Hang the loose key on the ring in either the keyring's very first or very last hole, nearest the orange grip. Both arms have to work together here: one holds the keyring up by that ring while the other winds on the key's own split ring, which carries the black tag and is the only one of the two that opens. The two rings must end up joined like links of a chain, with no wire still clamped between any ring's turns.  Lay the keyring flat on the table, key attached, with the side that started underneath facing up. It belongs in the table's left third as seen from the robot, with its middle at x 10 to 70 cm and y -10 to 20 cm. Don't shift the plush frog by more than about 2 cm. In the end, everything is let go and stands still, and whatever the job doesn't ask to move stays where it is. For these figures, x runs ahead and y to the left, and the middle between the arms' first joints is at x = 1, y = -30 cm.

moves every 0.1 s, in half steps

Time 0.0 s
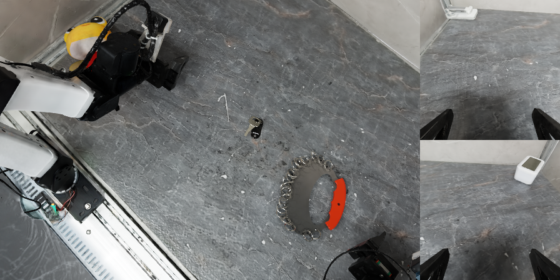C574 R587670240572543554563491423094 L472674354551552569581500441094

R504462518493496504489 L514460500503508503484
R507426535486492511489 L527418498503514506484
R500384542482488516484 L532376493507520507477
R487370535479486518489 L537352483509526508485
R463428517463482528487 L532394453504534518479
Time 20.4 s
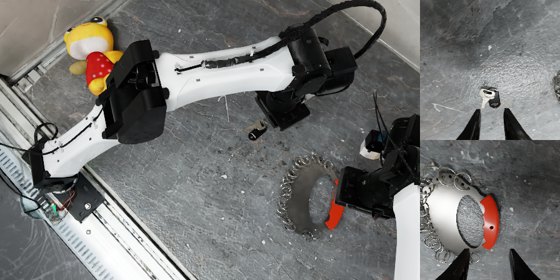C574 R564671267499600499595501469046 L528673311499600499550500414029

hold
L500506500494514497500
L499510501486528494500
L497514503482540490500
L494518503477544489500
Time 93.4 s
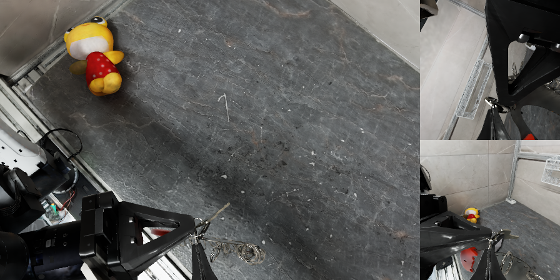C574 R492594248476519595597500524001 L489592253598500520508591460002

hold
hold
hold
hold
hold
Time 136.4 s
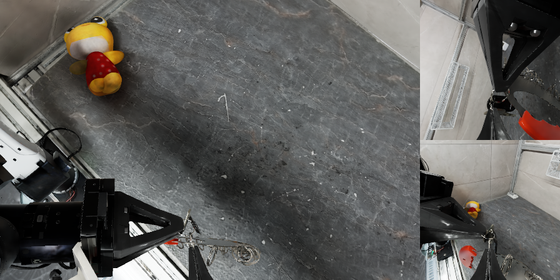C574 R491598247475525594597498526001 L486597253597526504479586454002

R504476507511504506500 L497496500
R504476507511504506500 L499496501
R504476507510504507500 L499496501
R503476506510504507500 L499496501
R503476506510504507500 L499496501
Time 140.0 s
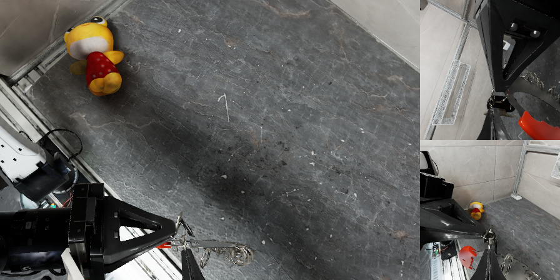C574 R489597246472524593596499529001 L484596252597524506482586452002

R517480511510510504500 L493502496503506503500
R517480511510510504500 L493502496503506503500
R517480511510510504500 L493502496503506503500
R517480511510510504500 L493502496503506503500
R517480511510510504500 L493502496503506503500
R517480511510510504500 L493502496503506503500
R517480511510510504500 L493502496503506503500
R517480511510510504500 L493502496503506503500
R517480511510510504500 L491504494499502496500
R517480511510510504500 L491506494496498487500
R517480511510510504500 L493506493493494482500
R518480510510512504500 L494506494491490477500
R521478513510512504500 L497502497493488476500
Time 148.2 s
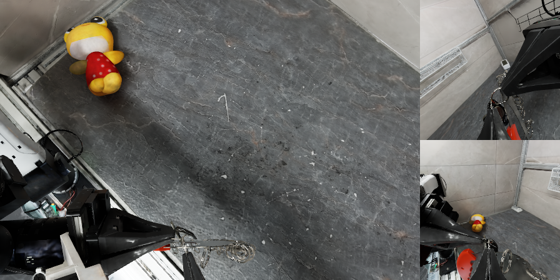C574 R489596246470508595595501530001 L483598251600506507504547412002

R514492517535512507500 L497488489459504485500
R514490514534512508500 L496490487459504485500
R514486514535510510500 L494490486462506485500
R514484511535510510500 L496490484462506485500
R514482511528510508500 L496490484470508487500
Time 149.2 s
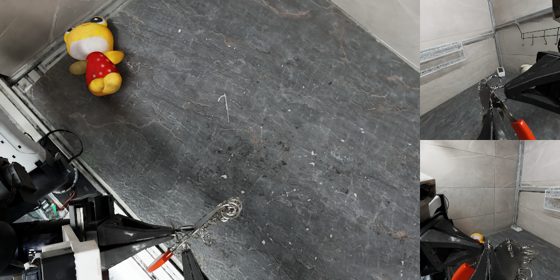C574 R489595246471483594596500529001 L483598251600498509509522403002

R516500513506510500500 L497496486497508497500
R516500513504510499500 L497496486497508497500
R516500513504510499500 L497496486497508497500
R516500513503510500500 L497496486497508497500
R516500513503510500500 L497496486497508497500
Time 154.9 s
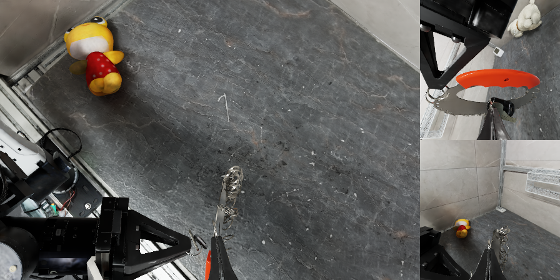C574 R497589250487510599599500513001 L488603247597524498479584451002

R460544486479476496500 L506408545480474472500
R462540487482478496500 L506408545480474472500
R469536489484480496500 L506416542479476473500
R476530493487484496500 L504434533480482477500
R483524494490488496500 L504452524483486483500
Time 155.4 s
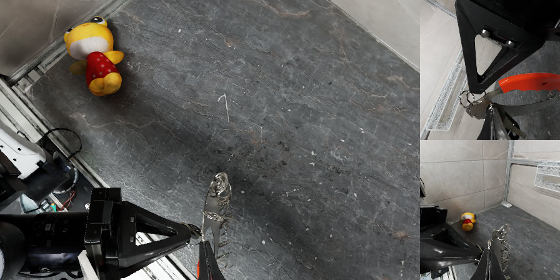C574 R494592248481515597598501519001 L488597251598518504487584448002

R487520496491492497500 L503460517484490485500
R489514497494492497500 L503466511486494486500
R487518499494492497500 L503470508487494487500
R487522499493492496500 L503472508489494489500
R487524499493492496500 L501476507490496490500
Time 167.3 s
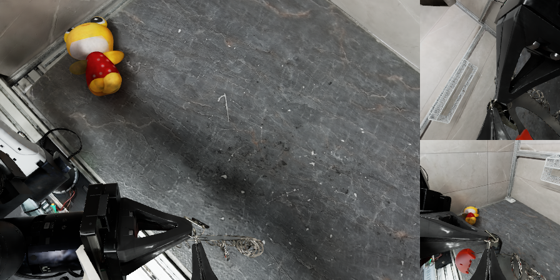C574 R492595248477520595597500523001 L488594252599510509498580440002

R500492500 L501514493504504504500
R501492501 L500512494504504504500
R500490500 L501510496504502504500
R500490500 L501510496
R499490501 L501510496
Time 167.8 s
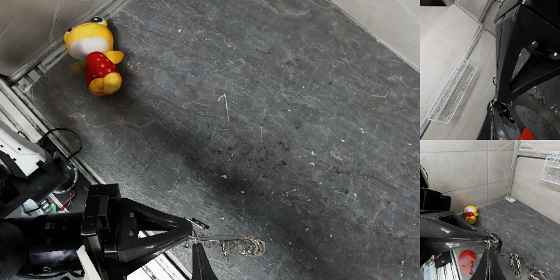C574 R492596248477521595597500523001 L488595252599510509498580440002

R501490501 L501508496
R499490501 L500508497
R497490500 L500506497
R499490501 L500504497
R501490501 L500504497
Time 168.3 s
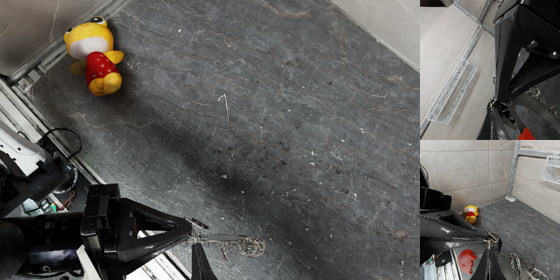C574 R492596248477521595597499524001 L488595252599510509497580441002

R501490501
R499490501
R500490500
R500490500
R501490501
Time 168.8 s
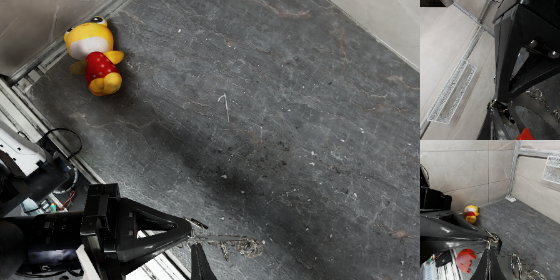C574 R491596248477521595597500524001 L488595252599510509497581441002

R501490501
R500490500
R500490500
R500490500
R501490501
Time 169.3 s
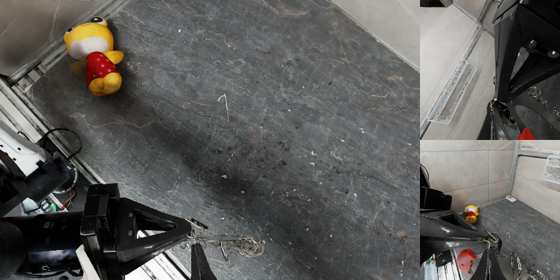C574 R491596248477521595597500524001 L488595252599511509496581441002

R501490501
R501490501
R501490501
R501490501
R501490501
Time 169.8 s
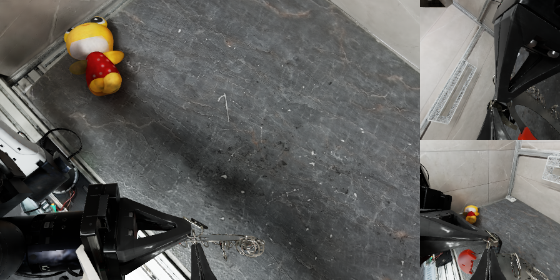C574 R491596248477521595597500524001 L488595252599511509496581441002

R500490500
R499490501
R500490500
R501490501
R501490501
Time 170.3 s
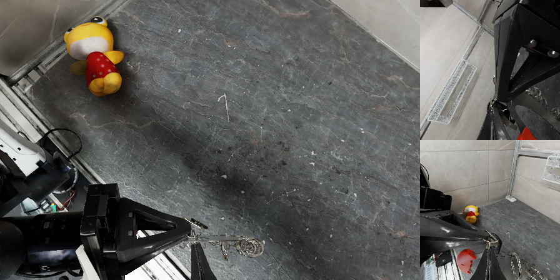C574 R491596248477521595597500524001 L488595252599511509496581441002

R501490501
R501490501
R501490501
R501490501
R500490500
R500490500
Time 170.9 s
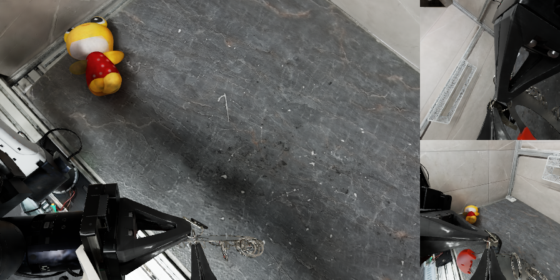C574 R491596248477521595597500524001 L488595252599511509496581441002

R500490500
R501490501
R501490501
R501490501
R501490501
R500490500 L497502500
R499490501 L496506499
R499490501 L491506497
R501490501 L489506497
R501490501 L486506497
R499492501 L486504500
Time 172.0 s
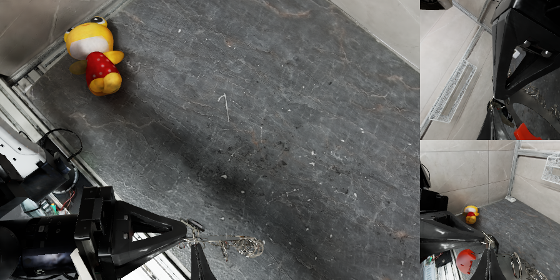C574 R491596248477521595597499524001 L487595251599511509497581442002

R499492501 L483506500
R501492501 L483506497
R503492503 L487508499
R506492503 L491510497
R507492504 L494510497
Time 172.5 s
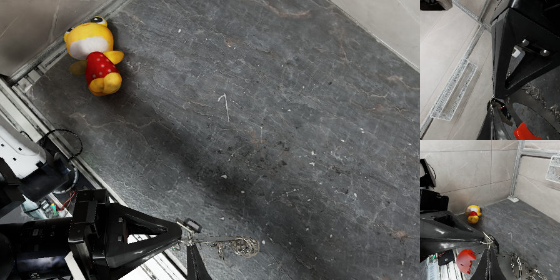C574 R490596247474521594597500526001 L486595251599511511498581442002

R507492504 L494510497
R507492504 L494510497
R507492504 L494510497
R507492504 L494510497
R507492504 L494510497
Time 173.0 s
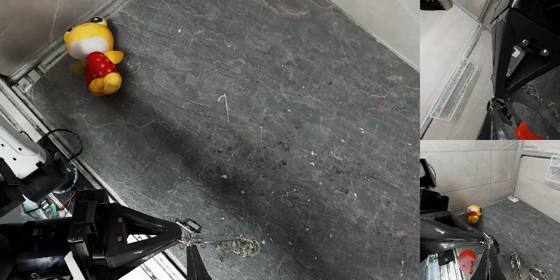C574 R490596247474521594597500526001 L485595251599511510498581441002

R507492504 L494510497
R507492504 L494510497
R506492503 L494510497
R506492503 L494510497
R506492503 L494510497
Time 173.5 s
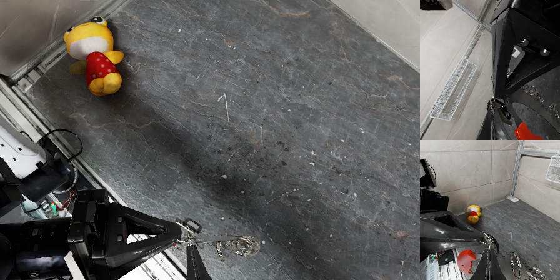C574 R490596247474521594597500526001 L485595251599511510497581441002

R506492503 L494510497
R506492503 L494510497
R506492503 L494510497
R506492503 L494510497
R506492503 L494510497
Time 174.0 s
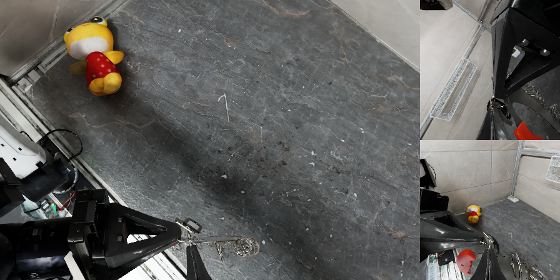C574 R490596247474521594597500526001 L485595251599511510497581441002

R506492503 L494510497
R506492503 L494510497
R506492503 L494510497
R506492503 L494510497
R506492503 L494510497
R506492503 L494510497
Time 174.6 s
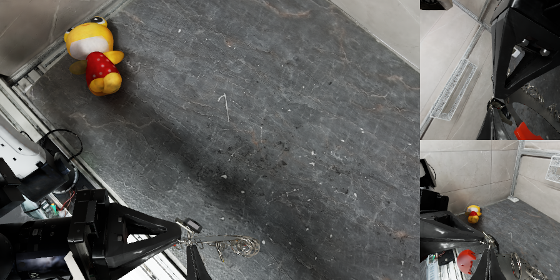C574 R490596247474521594597500526001 L485595251599511510497581441002

R506492503 L494510497
R506492503 L494510497
R506492503 L494510497
R506492503 L494510497
R506492503 L494510497
R506492503 L494510497
R506492503 L491510497
R506492503 L487510496
R506492503 L483510497
R506490503 L482508496
R507490501 L483508497
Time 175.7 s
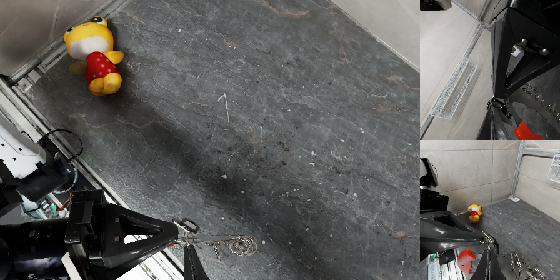C574 R489596247474521594596500527001 L485595251599511511498581442002

R511490503504504501500 L486506497500506500500
R513488501504506501500 L489506497500506500500
R514488503504506501500 L490506496
R514488503506506503500 L491504497
R514486503506506503500 L491504497
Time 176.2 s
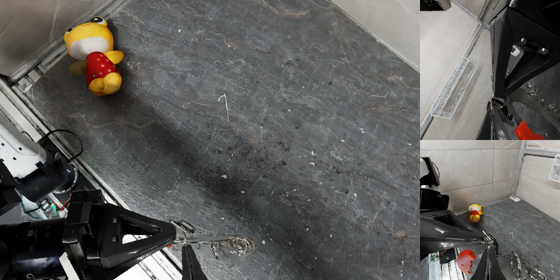C574 R489596247473522594596499528001 L484596251599511511497581442002

R514488503506506503500 L491504497
R514488503506506503500 L491504497
R514488503506506503500 L491504497
R514488503506506503500 L491504497
R514486503506506503500 L491504497
R514488503504506504500 L491504497
R514488503504506504500 L491504497
R514488503504506504500 L492504500
R514488503504506504500 L489504503
R514488503506506503500 L489504506
R514486503506506503500 L489502509
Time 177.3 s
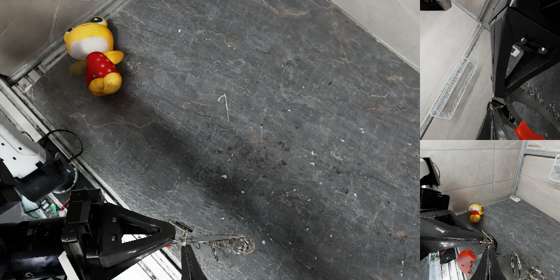C574 R489596247473522594596499528001 L484596251599511511497581442002

R516488501506506503500 L489502511
R517488503503508503500 L489502514
R518490501503508503500 L490502513
R520490503503508503500 L493502513
R520488500503508503500 L492502511
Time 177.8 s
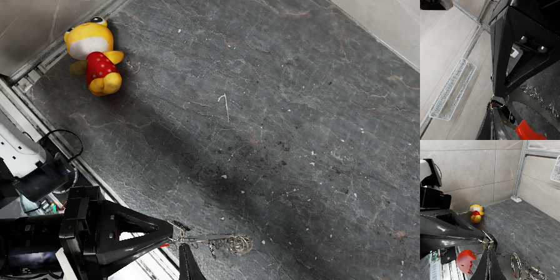C574 R488596247472521593596500529001 L483596252599511509496581441002

R520488500504508501500 L493502510
R520488500504508501500 L493502510
R520488500503508503500 L493502510
R521488501503508503500 L494502511
R520488500503508503500 L493502510
R520488500504508501500 L494502511
R520488500504508501500 L493502510
R520488500503508503500 L493502510
R520488500503508503500 L493502510
R520488500503508503500 L493502510
R520488500504508501500 L493502513501496493500
R520488500504508501500 L492502514501492487500
R520488500503508503500 L492504517501486482500
R520488500503508503500 L492500517501482479500
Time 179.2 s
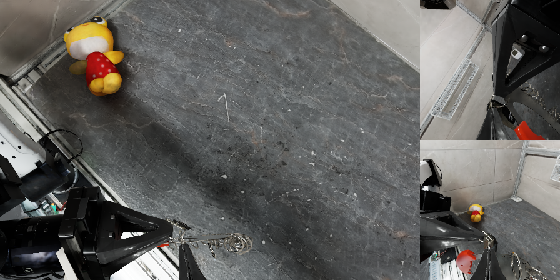C574 R488597248472522593596499529001 L483596252599506510501580440002

R520486500506508503500 L492498520503480477500
R520482500507508504500 L490494521501480476500
R520482500507510504500 L490492521500482483500
R523482500507510504500 L490490521500484489500
R523482500507510504500 L490488521496488493500
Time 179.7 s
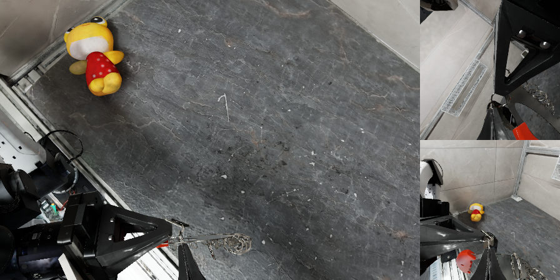C574 R488597248471523593596499529001 L483597252599495516513582444002

R523482500507510504500 L492490523496490496500
R523482500507510504500 L493492518494492497500
R523484500506510503500 L493494518494492497500
R523484500506510503500 L493494518494492497500
R523484500506510503500 L493494518494492497500
R523484500506510503500 L493494518494492497500
R523484500506510503500 L493494518494492497500
R523484500506510503500 L493494518494492497500
R523484500506510503500 L493494518494492497500
R523484500506510503500 L493494518494492497500
R523484500506510503500 L493494518494492497500
R523484500506510503500 L493492513496498507500
R523484500506510503500 L494490509496506518500
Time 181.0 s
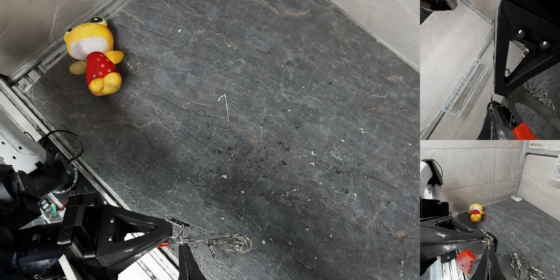C574 R488597248472522593596499529001 L483597252598495517513582444002

R523484500506510503500 L494488506497512528500
R521484498506510503500 L496492499499518533500
R521492498503508503500 L496500496499522535500
R521500498500508500500 L496506493499524538500
R521504498499508499500 L494508492497526540500
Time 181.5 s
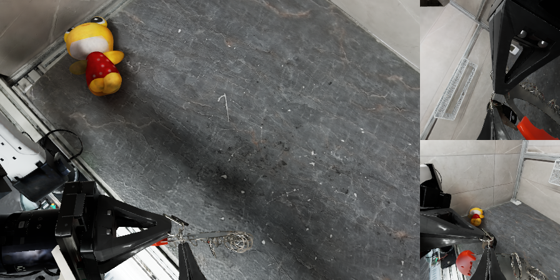C574 R488594248472519594596500528001 L483593253598516509492583445002

R520504497499508499500 L491506492496528541500
R518506496499508499500 L490508490495530542500
R518506496499506499500 L487510487495532542500
R516508496 L484510485493532544500
R510508496 L482516482495534545500
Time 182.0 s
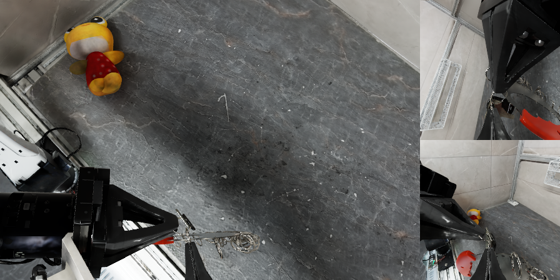C574 R490593248475517595597500526001 L485592253593537499469578446002

R506512497 L477516480493536547500
R503514497 L473520479495538548500
R501514499 L470522479496534538500
R499514499 L469522478496528527500
R497514500 L466524480499524518500
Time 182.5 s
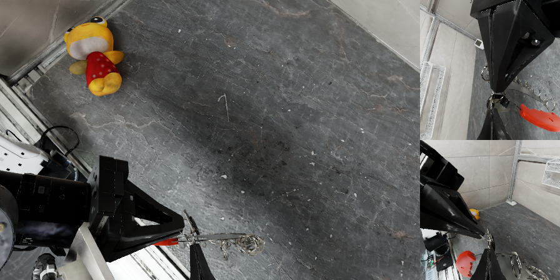C574 R491593248476518595597500525001 L486591253586551491453570447002

R497512500 L466520480499522516500
R497512500 L466520480499522516500
R497510500 L467520482499522516500
R497510500 L467520482499522516500
R497510500 L466520480499522516500
R497510500 L466518480499522516500
R497510500 L467518482499522516500
R497510500 L467518482499522516500
R497510500 L467518482499522516500
R497510500 L466518480497522514500
R497510500 L467518482497522514500
R497510500 L500500500500500500500
R497510500
R497508500
R492510500 L494502500
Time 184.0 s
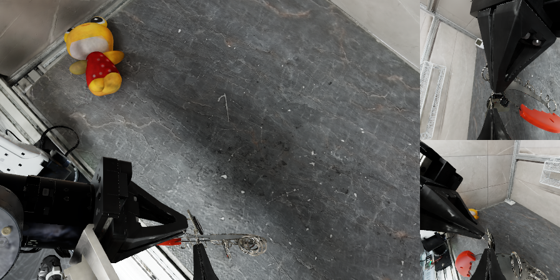C574 R492593248477518596597500523001 L487592253586551493453571447002

R490510499 L492502500
R492510500 L492502500
R492510500 L492502500
R492510500 L493502499
R492508500 L493500499
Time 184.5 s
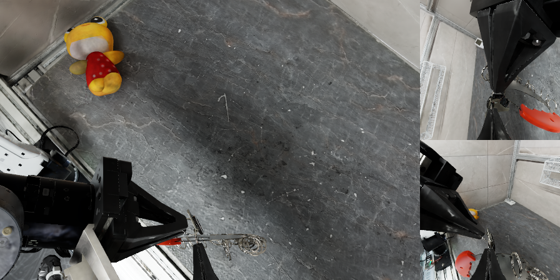C574 R492593248477518596597500523001 L487592253586551493453571447002

R492508500 L493500499
R492508500 L493500499
R492508500 L493500499
R492508500 L493500499
R493506499 L493498499
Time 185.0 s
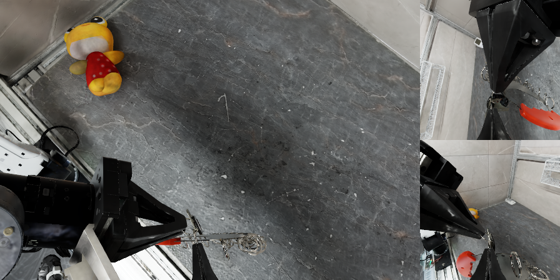C574 R492594248477518596597500524001 L487592253585552493452571448002

R493504499 L494498497
R494502500 L496496499
R496502499 L496496499
L496496499
hold
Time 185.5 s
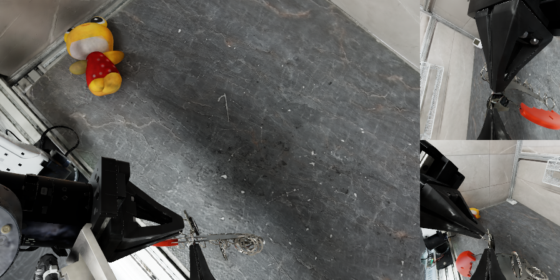C574 R491594248476518595597500525001 L486593253585552491451570448002

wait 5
L499494501
L497492500
L497488500
L494484500
L494480500
R504502501 L496476499
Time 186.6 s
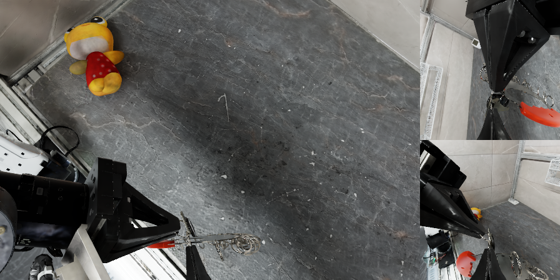C574 R490594247474518595596500527001 L485593253584553491450570449002

R506502503 L499478501
R510502504 L501480501
R511504503499506499500 L501482501
R511504503499506499500 L503480503499496496500
R511504503499506499500 L503480503499496496500
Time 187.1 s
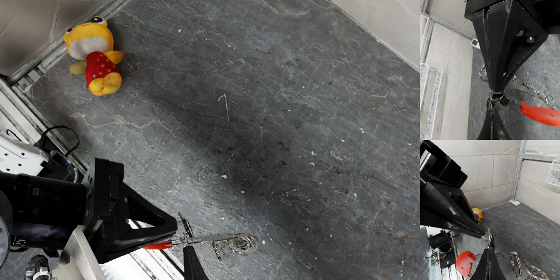C574 R489594247472518594596501528001 L485592253584554490449570450002

R513504504499508499500 L504480501497496497500
R513504504499508499500 L504480501496496496500
R513504504499508499500 L504482501497496494500
R513504504499508499500 L504482501497496494500
R513504504499508499500 L504482501497496494500
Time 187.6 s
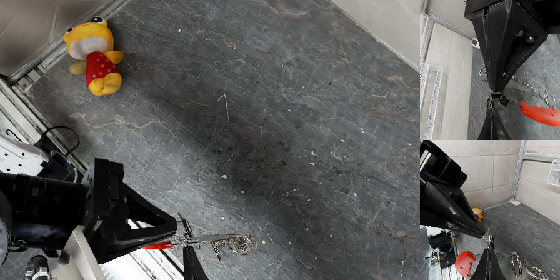C574 R489594247472518594596501528001 L485592253584554491449570450002

R513504504499508499500 L504482501497496494500
R513504504499506499500 L504482501497496494500
R513504504499508499500 L503482503496496496500
R511504503499508499500 L503482503496496496500
R513504504499508499500 L504482501496496496500
R513504504499508499500 L503482503496496496500
R513504504499508499500 L504482501496496496500
R513504504499508499500 L504482501497496494500
R513504504499506499500 L504482501497496494500
R511504503499506499500 L507482504497496494500
R511504503499506499500 L511482506496496496500
R511504503499506499500 L516482507496496496500
R511504503497506497500 L518480507497496494500
R510504504497506497500 L517480506499496496500
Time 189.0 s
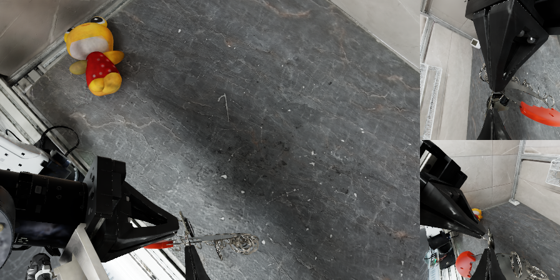C574 R490594247473518595596501527001 L485592253583554490449569449002

R509504503 L514480506499496496500
R506504500 L513480504497496494500
R503504500 L510480504497496494500
L510480504497496494500
R503502500 L510480504497496494500
R503502500 L510480504497496494500
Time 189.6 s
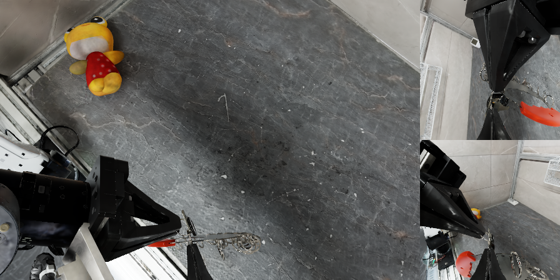C574 R490594248475518595597501526001 L486592253583555491449569449002

R503502500 L510480504497496494500
L510480504497496494500
R503502500 L510480504497496494500
R503502500 L510480504497496494500
R503502500 L510480504497496494500
L510480504497496494500
R503508500 L510480504497496494500
R503512500 L510480504497496494500
R503518500 L510480504497496494500
R503522500 L510480504497496494500
R503522500 L510480504497496494500
R503520500 L511478503497496494500
R504518499 L511476503496498493500
